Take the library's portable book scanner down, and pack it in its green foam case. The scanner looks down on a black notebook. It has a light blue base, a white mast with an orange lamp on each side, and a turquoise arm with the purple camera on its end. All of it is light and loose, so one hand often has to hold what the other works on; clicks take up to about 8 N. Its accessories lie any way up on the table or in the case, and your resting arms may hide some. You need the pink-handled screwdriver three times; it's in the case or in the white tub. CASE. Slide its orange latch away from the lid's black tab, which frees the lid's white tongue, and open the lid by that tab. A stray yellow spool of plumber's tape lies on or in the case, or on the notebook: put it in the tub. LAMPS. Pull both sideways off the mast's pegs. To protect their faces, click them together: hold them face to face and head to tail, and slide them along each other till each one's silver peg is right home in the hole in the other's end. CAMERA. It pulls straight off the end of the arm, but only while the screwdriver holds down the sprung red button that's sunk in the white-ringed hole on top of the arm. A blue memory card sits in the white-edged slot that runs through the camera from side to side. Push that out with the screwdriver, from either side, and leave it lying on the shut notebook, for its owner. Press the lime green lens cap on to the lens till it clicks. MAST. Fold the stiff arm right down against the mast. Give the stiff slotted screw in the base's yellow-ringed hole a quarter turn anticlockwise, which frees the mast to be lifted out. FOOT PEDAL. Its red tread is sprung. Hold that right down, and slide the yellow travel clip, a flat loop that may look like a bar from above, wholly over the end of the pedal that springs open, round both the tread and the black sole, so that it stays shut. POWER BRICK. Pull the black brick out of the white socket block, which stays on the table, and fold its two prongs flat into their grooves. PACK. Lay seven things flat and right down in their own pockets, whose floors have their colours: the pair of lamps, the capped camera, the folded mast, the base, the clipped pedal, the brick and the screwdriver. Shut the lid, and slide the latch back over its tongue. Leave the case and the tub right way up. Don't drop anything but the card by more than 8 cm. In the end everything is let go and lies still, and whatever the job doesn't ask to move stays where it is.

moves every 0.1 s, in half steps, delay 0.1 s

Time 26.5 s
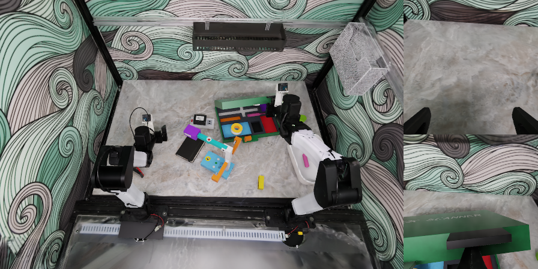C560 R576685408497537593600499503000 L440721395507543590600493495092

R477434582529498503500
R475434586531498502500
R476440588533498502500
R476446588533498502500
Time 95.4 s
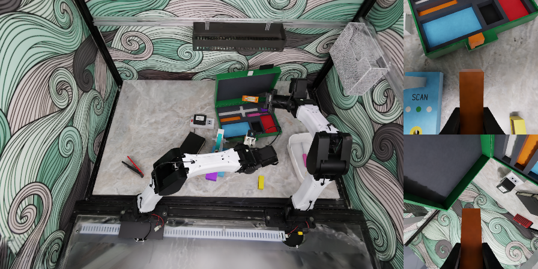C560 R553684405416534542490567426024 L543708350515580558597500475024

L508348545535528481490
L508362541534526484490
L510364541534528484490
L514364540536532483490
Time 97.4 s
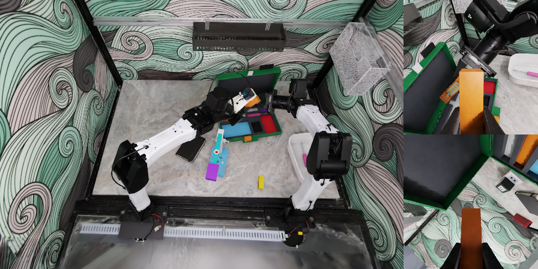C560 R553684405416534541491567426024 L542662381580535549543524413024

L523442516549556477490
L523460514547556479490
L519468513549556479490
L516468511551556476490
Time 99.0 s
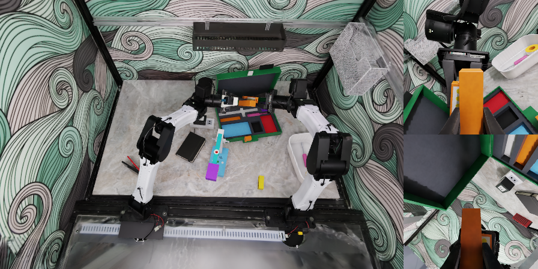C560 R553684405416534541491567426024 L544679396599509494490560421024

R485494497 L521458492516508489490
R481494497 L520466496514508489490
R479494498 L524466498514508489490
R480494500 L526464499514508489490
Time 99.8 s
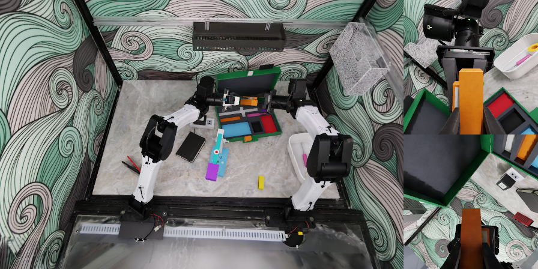C560 R551682404416534542490566426024 L546679397599507493490563423024

R484498501 L517462493511504492490
R484498501 L517462493511504492490
R486498501 L515466493511504492490
R487498498 L513476492507504495490
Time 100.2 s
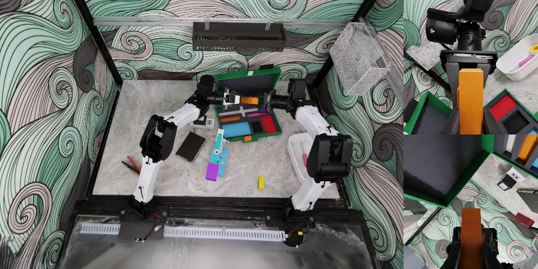C560 R551682404416534542490567426024 L547676398600506492491565424024

R489500498 L511490492
R505500503
R504498501
hold
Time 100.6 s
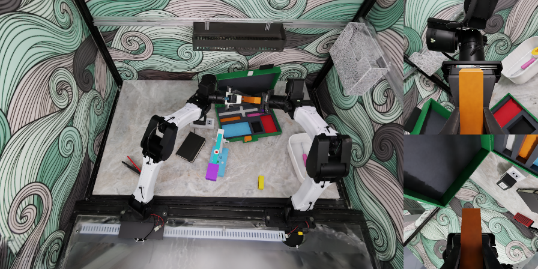C560 R549682404416535542491567426024 L548674396600504491491567426024

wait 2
L495504505
L492506510
L490508512500498502490
L488510512
L486512515
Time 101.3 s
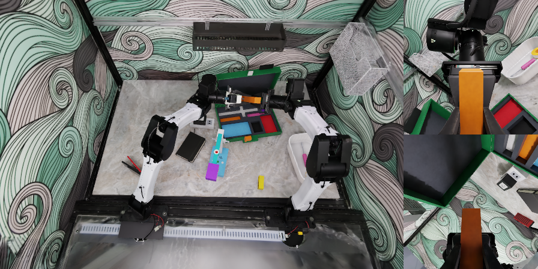C560 R549682404416535542491567426024 L549674397599504490490567426024

L486514515
L486516515
L486516515499498504490
L485520519
L486524521
L482528524497496505490
L480532526497496505490
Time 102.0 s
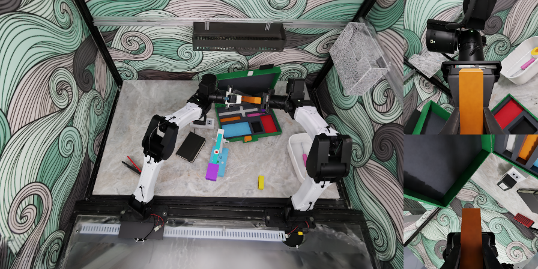C560 R550682404416535542490567426024 L549674397599503489490568427024

L482528524497496505490
L485522519497496505490
L488518514497496505490
L488516512497496505490
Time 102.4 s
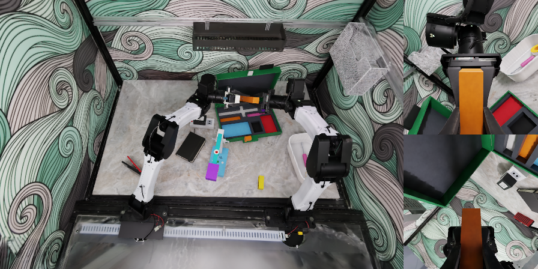C560 R550682404416534542490567426024 L548676398599504489490568427024

L488516512497496505490
L488516512497496505490
L490516512497496505490
L490514512497496505490
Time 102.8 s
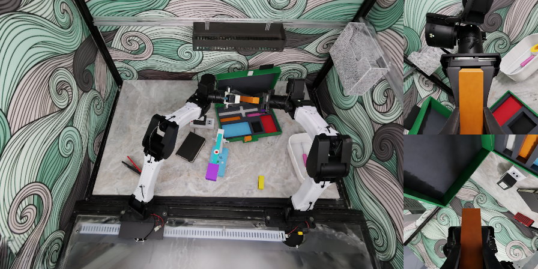C560 R550682404416534542490567426024 L548676398599504489489568427024

L490514510496496503490
L492514510
L492514510
L492514510
L491514508
L493514507
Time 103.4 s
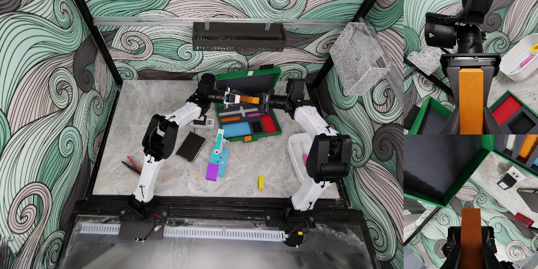C560 R549682404416534542491567426024 L547676398599504489489568427024

L493512507
L495512507
L495510507
L495510507
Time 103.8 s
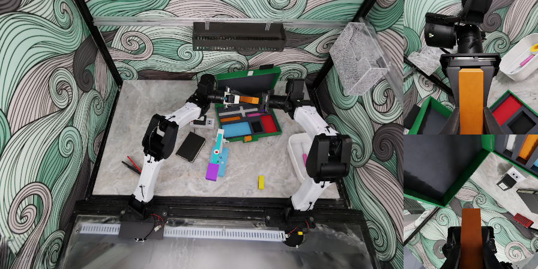C560 R549682404416535542491567426024 L547677398599504489489568427024

L495508507
L497508507
L497508507
L497508507
L497508507
L497508507
L497508507
L497508507
L497508507
L496512511
L495516515
L493518518
L492522522
L491524526
L491528528
L491528528
L491528526
L491528526496494503490
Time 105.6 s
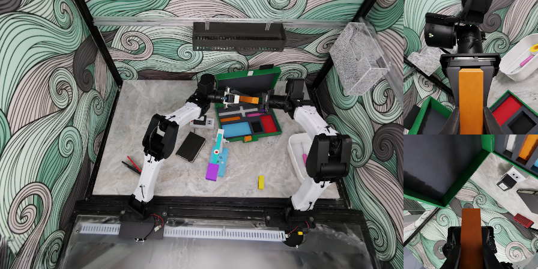C560 R549682404416535542491567426024 L547677399599504489489568427024

L491528526496494503490
L491528526496494503490
L491528526496494503490
L491530526496494503490
L491530526496494503490
L491530526496494503490
L491530526496494503490
L491530526496496503490
L491530526496494503490
L491528526496494503490
L489532528496494503490
L487534531496494503490
L486538533496494503490
L485540537496494503490
L486540535496494503490
L486540535496494503490
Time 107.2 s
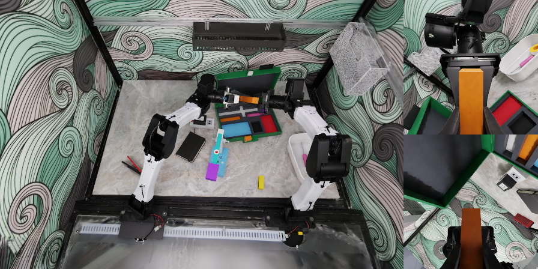C560 R549682404416535542491567426024 L547677399599503488489568428024

R497498496 L486540535496494503490
R497498496 L486538535496494503490
L486538535497494505490
R497498496 L486538535497492505490
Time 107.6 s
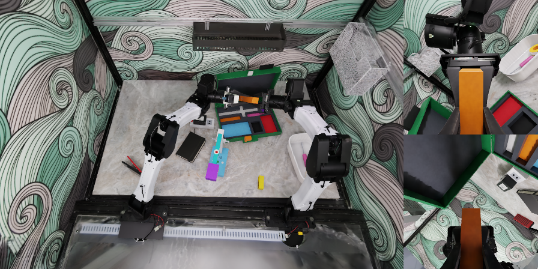C560 R549682404416535542491567426024 L547677399599503487489568428024

L486538533497492505490
L484538534496492503490
L484538534496492503490
L486538533497492505490
L484540534495492505490
L484540534497492505490
L484538534497492505490
L500500500500500500490
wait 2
L498502502
L502502500498498502490
L507500495499496504490
L509500492499496504490
L511498492499494506490
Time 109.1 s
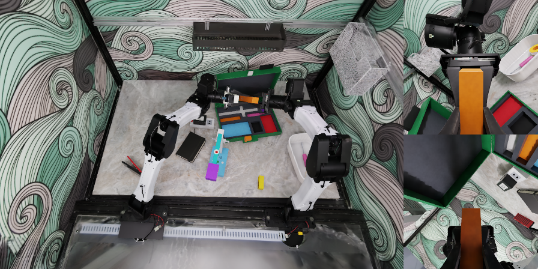C560 R549682404416535542491567426024 L547677399599503488489568428024

L513496492499492506490
L513498493499492506490
R502502502 L511500494499494504490
R503504504 L513500495499494504490
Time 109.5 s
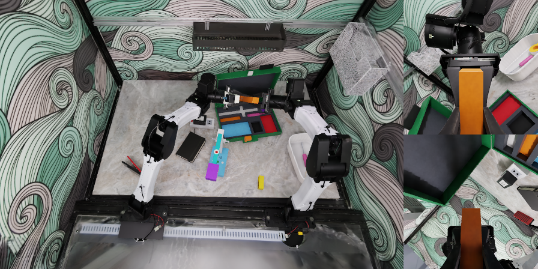C560 R549681403415533540491566426024 L547676398599505489489568427024

R503506506 L514502497498494502490
R503504506 L514502497
R503504506 L514500497
R503504506 L512500498
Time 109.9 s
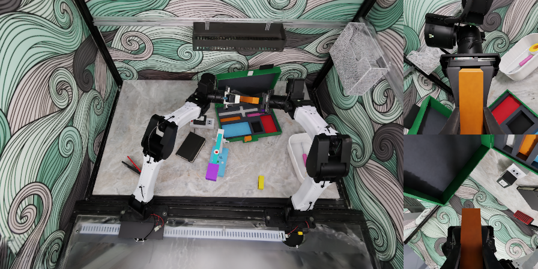C560 R549682403415533540491566426024 L547676398599506490489567427024

R503504506 L509500496
R501504504 L509498494
R499502506 L509494492
R499502506 L509494494
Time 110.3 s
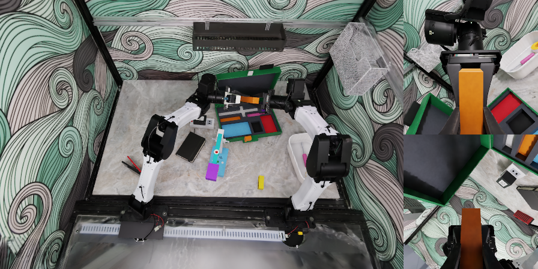C560 R549682403415533540490566425024 L547677399599507492490567427024

R499502506 L506494497
R501502506 L504494499
R501502506 L504494499
R501502506 L504494499
R501502504 L502494500
R501502504 L502494500
R501502504 L502494500
R501502504 L502494500
R501502504 L502494500
R501500504 L502494500
R501500504 L502494500
L502494498
L502494498
L502494498
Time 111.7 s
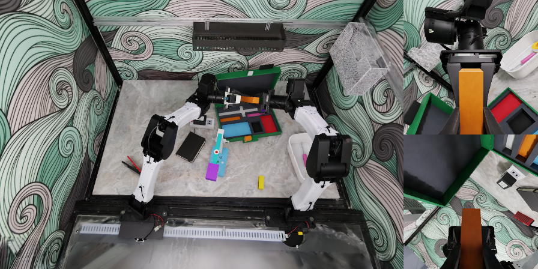C560 R549682404416534541490566426024 L547677399600507493490567426024

L502494498
L501494496
L501494496
L494500503502502500490
L490504512500500502490
L488510514
L487514519501498504490
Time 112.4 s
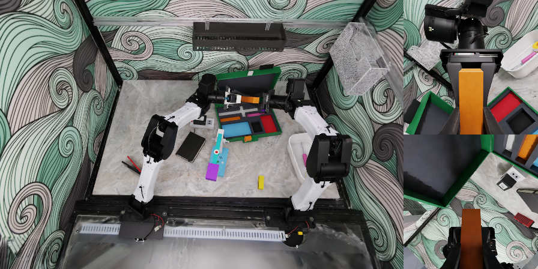C560 R550682404416535542490566426024 L548677399600507494490566426024

L489514518
L487518519
L488522521503498504490
L488524521
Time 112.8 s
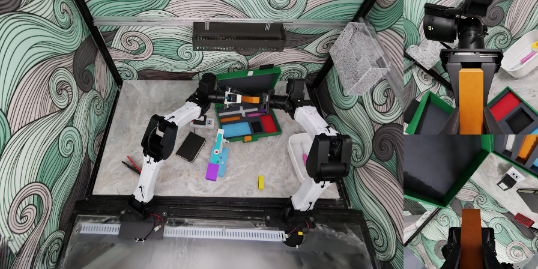C560 R550682404416535542490566426024 L548677399599508493490566426024

L486528525503496504490
L485532527501496504490
L485534529501496504490
L485532529503496504490
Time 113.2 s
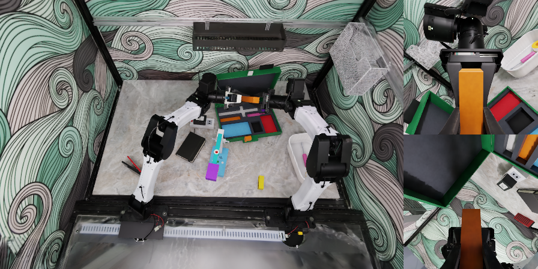C560 R550682404416535542490567426024 L548677399599508493489566426024

L485532527501496504490
L485534527501496504490
L485534527501496504490
L485534527501496504490
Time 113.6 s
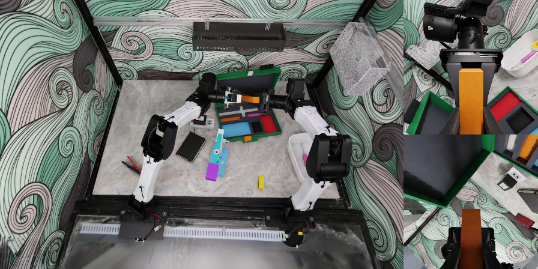C560 R550682404416534542490567426024 L548677399599509493489566426024

L487532527
R500502498 L486534525
R497502496 L488532523497494505490
R497502494 L488530521497494505490
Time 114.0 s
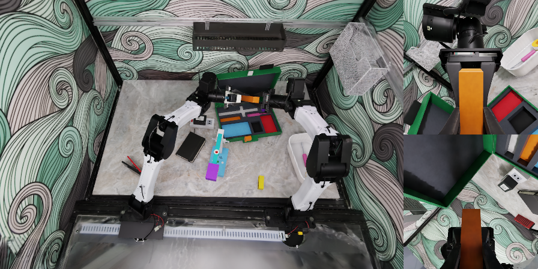C560 R550682404417535543490568427024 L548677400599508492489568427024

R497502494 L488530521497494505490
R497502494 L488530521497494505490
R497502494 L488530521497494505490
R497502496 L488530521497494505490
R497502496 L488530521497494505490
R497502496 L488530521497494505490
R497502496 L488530521497494505490
R497502496 L488530521497494505490
R497502496 L488530521497494505490
R501496494 L488530521497494505490
R504490491498500502490 L488530521497494505490
R506484489500500502490 L488530521497494505490
R505480485 L488530521497494505490
R505474483503500504490 L488528521496494503490
R504468479 L488528521496494503490
R504468479 L488528521496494503490
R506470479 L488530521497494505490
R504470479 L486530521497492505490
R504470479 L488530521497492505490
R505472481 L488530521497492505490
R505472481 L488530521497492505490
